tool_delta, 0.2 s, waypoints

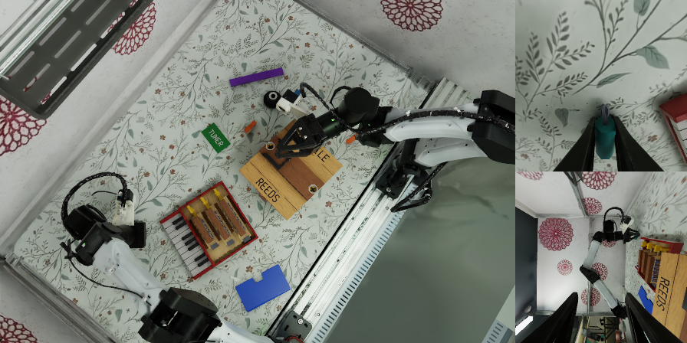R 54 750 193, -88 -1 -47, -1 100 0, 61. L -336 970 16, 0 99 14, 100 0 2, 23. Camera 985, 0 98 19, 100 0 0

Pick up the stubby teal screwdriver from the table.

R500500500500500500501 L503504480499499498490
